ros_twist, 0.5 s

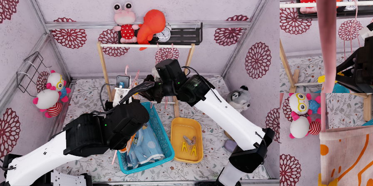R 302 61 382, 42 70 -57, -8 -60 -79, 15. L 212 97 465, 96 -11 -25, -13 -99 -3, 4. Camera -130 61 886, 64 -1 -77, -2 -100 -1

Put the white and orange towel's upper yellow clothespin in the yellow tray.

right_twist: {linear: {x: 0.001, y: -0.001, z: 0.000}, angular: {x: 0.00, y: -0.01, z: 0.00}}
right_gripper: {position: 0.000}
left_twist: {linear: {x: 0.000, y: 0.000, z: 0.001}, angular: {x: 0.00, y: 0.00, z: 0.00}}
left_gripper: {position: 0.000}
